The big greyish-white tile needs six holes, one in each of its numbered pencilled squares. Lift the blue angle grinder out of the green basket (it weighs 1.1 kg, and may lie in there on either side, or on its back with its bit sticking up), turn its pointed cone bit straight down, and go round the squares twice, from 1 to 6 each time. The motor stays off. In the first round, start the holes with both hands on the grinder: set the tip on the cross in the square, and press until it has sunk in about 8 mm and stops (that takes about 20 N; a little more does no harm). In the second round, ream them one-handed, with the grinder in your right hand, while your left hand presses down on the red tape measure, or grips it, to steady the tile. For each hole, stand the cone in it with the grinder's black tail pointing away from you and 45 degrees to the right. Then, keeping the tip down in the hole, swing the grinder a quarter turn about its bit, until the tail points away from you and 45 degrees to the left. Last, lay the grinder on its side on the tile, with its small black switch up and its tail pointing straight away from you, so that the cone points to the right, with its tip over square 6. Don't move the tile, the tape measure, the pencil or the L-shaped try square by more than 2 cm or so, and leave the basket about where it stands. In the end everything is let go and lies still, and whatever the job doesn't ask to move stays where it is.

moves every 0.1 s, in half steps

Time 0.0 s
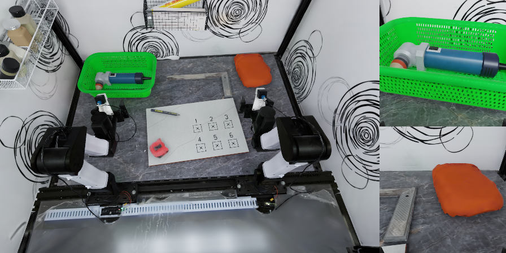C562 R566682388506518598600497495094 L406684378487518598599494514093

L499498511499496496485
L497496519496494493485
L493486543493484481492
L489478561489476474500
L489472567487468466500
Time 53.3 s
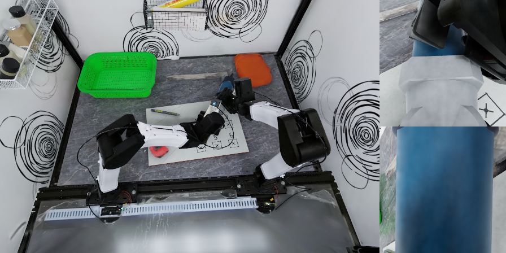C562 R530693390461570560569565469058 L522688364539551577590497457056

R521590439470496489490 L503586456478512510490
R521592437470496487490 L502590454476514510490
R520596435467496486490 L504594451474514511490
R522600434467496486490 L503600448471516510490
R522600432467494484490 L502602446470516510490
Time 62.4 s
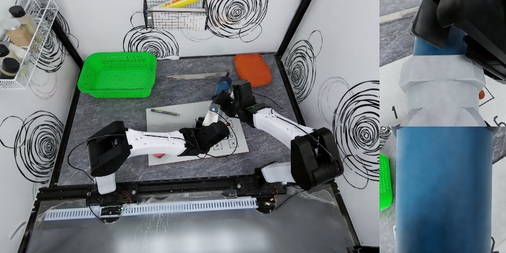C562 R524684379458568560572565476058 L517681353531551581594498465056

R453490438493524514490 L473454422511516487490
R467488453495522514490 L488452437511514487490
R474486455496522516490 L487456443513514486490
R475488451496520518490 L480464445513512486490
R472490447497520519490 L473468445511512487490
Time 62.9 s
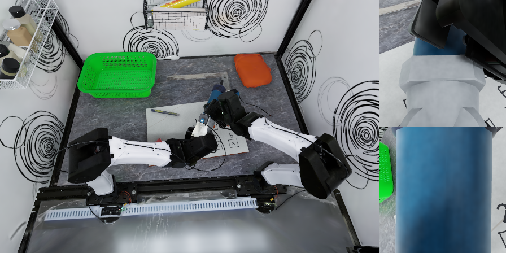C562 R515685368461568562572565474058 L508682342534550580593498462056

R481498466497518519490 L484476463512508489490
R492506486499514519490 L497484480511506487490
R498512494498510515490 L506492490509504487490
R499516496497508513490 L507496494507504488490
R501518496496506509490 L509498496503502489490
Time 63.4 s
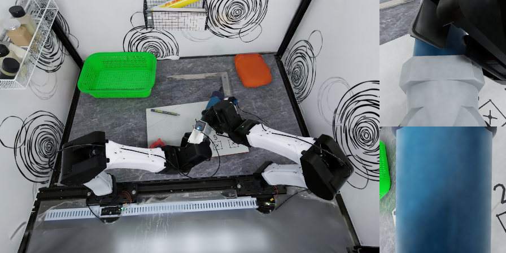C562 R514689364461568562569566471058 L506685338536550579591499459056

R502524493493504506490 L509504494502504491490
R507528486490502503490 L508510490498504492490
R508532481489500499490 L507514488497506495490
R515544469484498494490 L507528480491508498490
R519554460481494490490 L506540474488510503490
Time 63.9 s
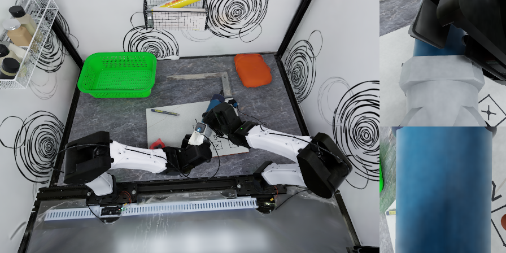C562 R515692363462570561569565469058 L506688337537551578591498458056

R518564452476490488490 L504558468483514506490
R518574444474488486490 L503572462477514508490
R521580439471486485490 L501582456473516509490
R521584437469486483490 L501586454471518510490
R520586433468484481490 L499592451468518511490
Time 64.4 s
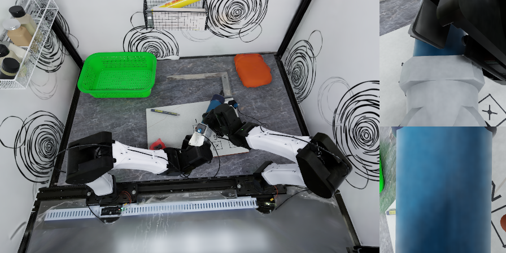C562 R515693363461569561569566469058 L507689337537551578591499458056

R521590428466484480490 L497598449466520511490
R520590427464482480490 L497602447464520512490
R520592425464482480490 L496604443462522512490
R521594420463480479490 L495608441460522513490
R520596418461480479490 L493612440460522513490
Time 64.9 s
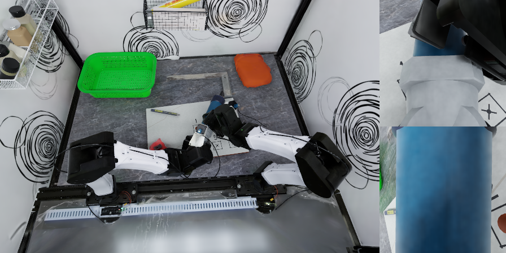C562 R515694363461569561569565469058 L507690337537551578591498458056

R520598416461478479490 L492618438458524515490
R518596417461480479490 L490616438458524515490
R518596417461480479490 L490616438458524515490
R518596417461480479490 L490616438456524515490
R518596417461480479490 L490616438456524515490
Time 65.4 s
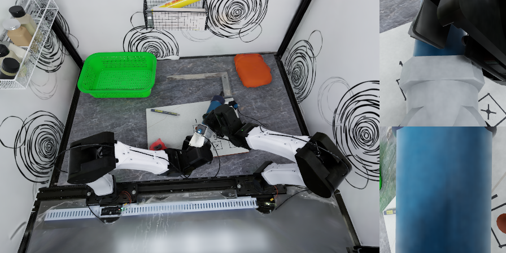C562 R515694363461570561569565469058 L507690337537550578591498458056

R518596417461480479490 L490616438456524515490
R518596417461480479490 L490616438456524515490
R518596417461480479490 L490616438456524515490
R518596417461480479490 L490616438456524515490
R518596417461480479490 L490616438456524515490
R514576434469484483490 L493592450466520513490
R508558452478488487490 L497570464475516508490
R502524477491496496490 L499532482488510503490
R499490502501504504490 L500494500501504498490
R497462511506506507490 L500466506507500494490
R493434520511508510490 L499436513513498493490
R504416522511508510490 L509420512511498493490
R514402521511508510490 L518404512511498493490
R544412526511508510490 L545412515511500493490
R568432530508508508490 L569430517509500494490
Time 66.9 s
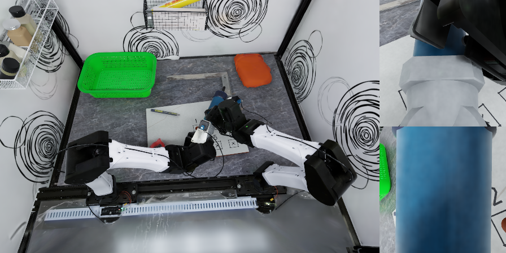C562 R518686364460568562568567471058 L510683339536549579591500459056

R554454523506506507490 L559448513506500490490
R559468520505506505490 L567462511505500488490
R564474516505506505490 L570470509503500489490
R559484513505506505490 L566480508504500491490
R543498507506506507490 L550494503504500491490
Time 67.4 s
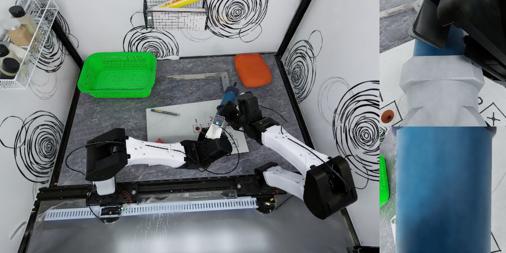C562 R531685367461568562569566471058 L522681342537548579591499459056

R519512503506506507490 L524508498504500493490
R509516504504506507490 L514514496502500493490
R504516501503504503490 L510512497502502493490
R504516499501504502490 L505514497501502496490
R505522495498502499490 L503520495498504499490
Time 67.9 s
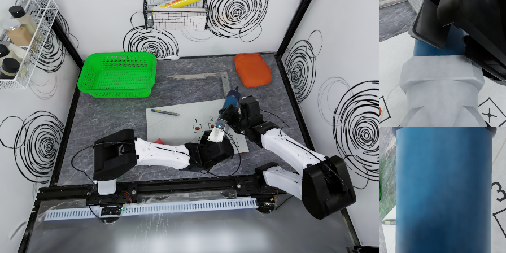C562 R533690366462569561569565469058 L524687340537550578591498458056

R507528488495500497490 L502526491496504501490
R513538478490498492490 L502538485493506504490
R520548466485496489490 L501550479488508509490
R522560459482494486490 L499564473485512514490
R522572451479492483490 L496578470481512515490
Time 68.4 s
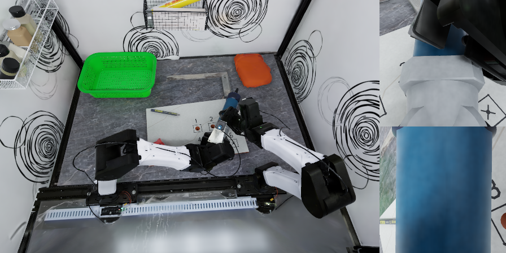C562 R533692365462570561569565469058 L525688340538550578591497458056

R523580444477490481490 L493588467480514518490
R525582444474490480490 L493592465478514518490
R528586441474490478490 L490596461476516519490
R527590437471488475490 L489600459474516519490
R528592435469488475490 L487604458472518520490
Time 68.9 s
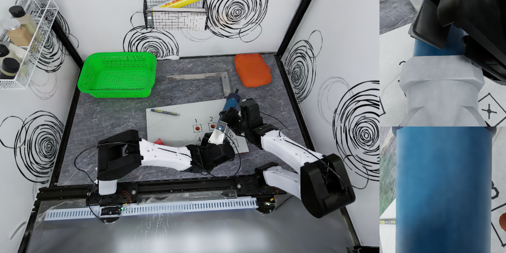C562 R533693365461569561569566469058 L525690340537550578591498458056

R530594432468488473490 L486608456471518522490
R531598428468488471490 L485612452469520523490
R530600426466486472490 L483616451467520523490
R530602424466486472490 L481618449467520525490
R530602424466486472490 L481618449467520525490
R530600424466486472490 L481618449467520525490
R530600424466486472490 L481618449467520525490
R530602424466486472490 L481618449467520525490
R530602424466486472490 L481618449467520525490
R530600424466486472490 L481618449467520525490
R530600424466486472490 L481618449467520525490
R530600424466486472490 L481618449467520525490
R524580442474490478490 L486592460475516521490
R516560459479494485490 L490568471481514515490
R508524481492498494490 L495530487494508508490
R499488504503502503490 L499490502504502499490
R497460511506504507490 L500460506507500496490
R492432519511506512490 L501432510511498493490
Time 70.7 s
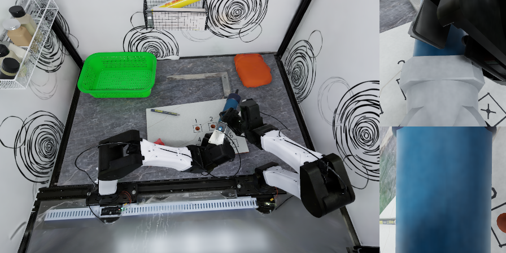C562 R534694365462570561569565469058 L525690340537550578591497458056

R505418519509506510490 L511418510509498494490
R516406521509506510490 L521402511509500496490
R543418524508504508490 L547412515509500496490
R564442525506504507490 L571430517507502494490
R552462517503504505490 L561450511506502492490
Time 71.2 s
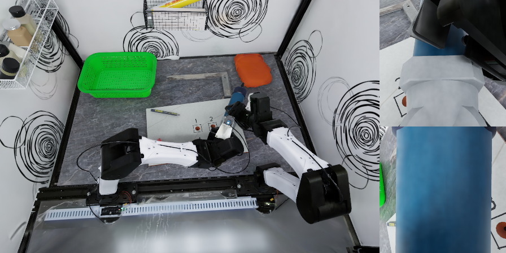C562 R540686368461568562568567470058 L532682342537549579591500458056

R557476512 L566464506506500490490
R563476511 L566466506504500491490
R553484511505502505490 L562476507506498490490
R534494510505500505490 L543488505506498490490
R510506508 L517498502504496493490
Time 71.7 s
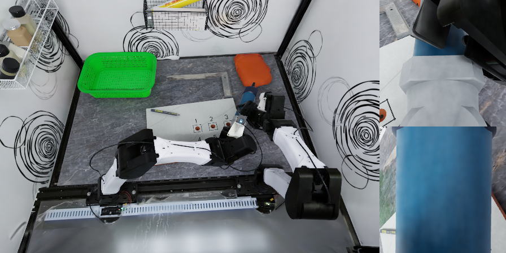C562 R551687369463568563569566469058 L542683344538549578590498457056

R501514504502500506490 L508506500504498493490
R499520498500500506490 L505512497503500497490
R498520494497500503490 L504514493501500498490
R501524487494498502490 L502520491500502500490
R502528483494498500490 L501526487499504502490
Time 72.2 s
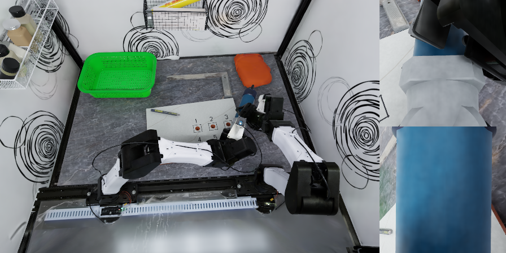C562 R552691369463570561570564469058 L543687343538550578591497458056

R507540473489498497490 L500538484494506508490
R509548464484496496490 L498552478491508515490
R511560456481492492490 L495566474489510520490
R512572449479490489490 L492580471487512522490
R510580444476488486490 L486590471486512524490
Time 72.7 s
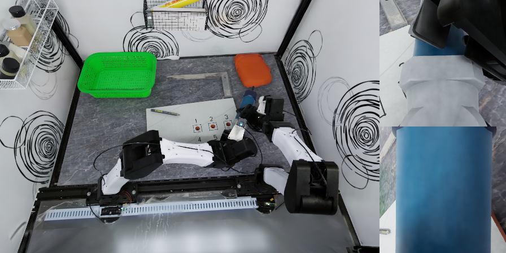C562 R552692368463570561569565468058 L544689343538551577591497458056

R510584442475488484490 L486592469484512525490
R511588437473486482490 L483598465482514525490
R511590433472486480490 L480602464482514527490
R512592429472486478490 L480606462480514528490
R514594426469484477490 L477608460479516530490
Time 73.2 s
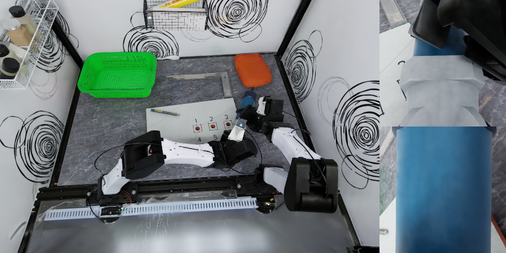C562 R552694368462570561569565468058 L544690343538551577591497458056

R513598422469484477490 L475612459479516532490
R512600420469484475490 L472616458478516533490
R512602418467482476490 L470620458478518535490
R512602420467482476490 L470618458478518535490
R514602420467484476490 L470618458478518535490
R512602420467482476490 L470618458478518535490
R512602420467482476490 L470618458478518535490
R512602420467482476490 L470618458478518535490
R512602420467482476490 L470618458478518535490
R512602418467482476490 L470618458478518535490
R512602420467482476490 L470618458478518535490
R508572444477488481490 L480586470484514525490
R505544466487492489490 L489554480492510517490
R503514487497496497490 L496520491498504507490
R500486506507500502490 L502488501505500497490
R499486504507498502490 L502490501505500497527
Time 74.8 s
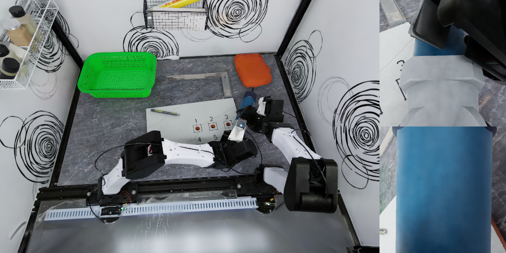C562 R553694368462570561569565469058 L544690343538551577591497458057

R499488504507498502490 L504492499503502497527
R499488504507498502490 L502492499504502499524
R501488504507498502490
R501488504507498502490 L495502497
R499488504507498502490 L495502497
